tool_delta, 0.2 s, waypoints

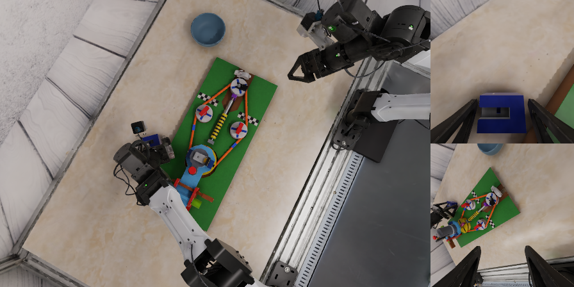R 227 646 275, -46 89 2, 81 41 42, 71. L -202 822 112, -16 77 62, 96 -1 26, 80. Camera 845, 0 99 13, 100 0 0

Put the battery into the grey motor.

R500500500 L500499500500500500499
